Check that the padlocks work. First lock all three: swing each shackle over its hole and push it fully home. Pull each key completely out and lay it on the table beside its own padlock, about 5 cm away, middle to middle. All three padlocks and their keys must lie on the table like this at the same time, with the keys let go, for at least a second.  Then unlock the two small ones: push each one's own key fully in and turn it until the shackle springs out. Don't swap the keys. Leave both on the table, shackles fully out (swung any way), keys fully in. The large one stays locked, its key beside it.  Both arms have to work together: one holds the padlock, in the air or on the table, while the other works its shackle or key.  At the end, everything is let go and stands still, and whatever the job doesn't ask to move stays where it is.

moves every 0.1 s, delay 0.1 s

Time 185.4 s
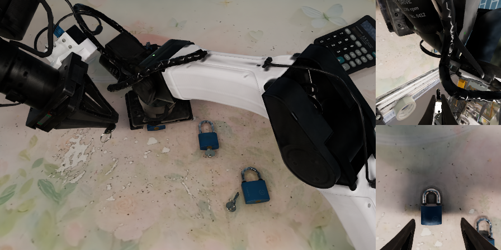C556 R484671371493593536598500518068 L474615332576565498565424501009

R492514502 L520454483504501474500
R494516500 L521453483505502475500
R496516499 L521454484506503476500
R497516498 L521456485506503477500
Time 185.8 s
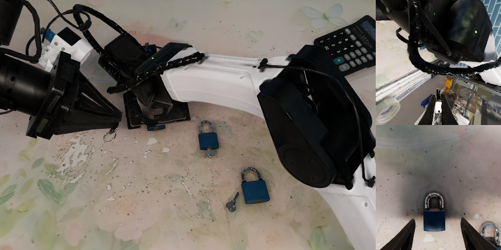C556 R483672373492592537598502518068 L476609329585553500553416507009

R497516498 L519458485506504478500
R498515497 L516460488507504481500
R498515497 L515463490508504483500
R498514497 L515466490508505484500
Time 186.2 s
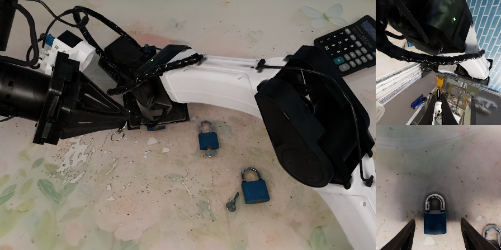C556 R482673373492592538598502518068 L479605326590543501543410511009

R498515497 L515467489509505485500
R498516497 L514467489509505485500
R498516497 L513466489510505485500
R498515497 L512466489510505485500
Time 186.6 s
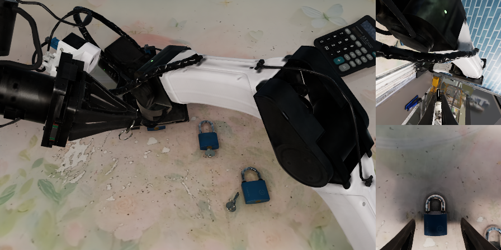C556 R482674373491592538598502518068 L481604325593538502537408513009

R498514497 L510468489511506487500
R498513497 L508469490511506489500
R498512497 L507471490511506490500
R498512497 L506473490511506491500
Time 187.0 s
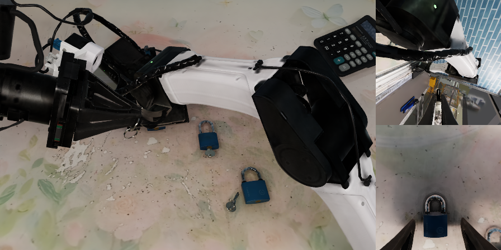C556 R482675373492592538598502518068 L483602325594534503533407515009

R498510497 L505473490511507491500
R498505498 L504474490511506491500
L504476491511506492500
L503482494509504494500
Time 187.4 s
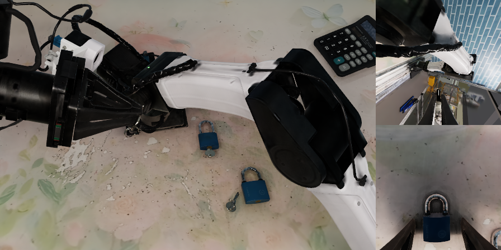C556 R482677372493593537598501518068 L483599323595530501530405510009

L502490498505503496500
L501495501503501498500
L501498502
L500500502
